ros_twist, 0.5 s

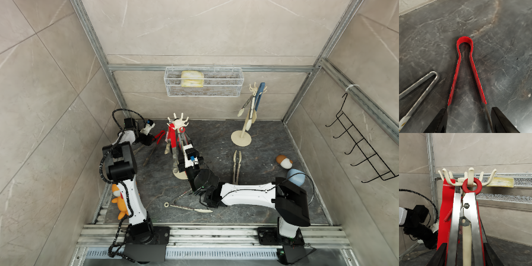R 271 133 332, 91 36 18, 37 -93 1, 40. L 522 379 66, 54 -33 -78, -50 -87 2, 49. Camera -114 72 885, 64 0 -77, 1 -100 1

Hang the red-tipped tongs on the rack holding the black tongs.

right_twist: {linear: {x: 0.003, y: 0.001, z: -0.001}, angular: {x: 0.02, y: -0.03, z: 0.00}}
right_gripper: {position: 0.000}
left_twist: {linear: {x: 0.000, y: 0.000, z: 0.000}, angular: {x: 0.00, y: 0.00, z: 0.00}}
left_gripper: {position: 0.050}
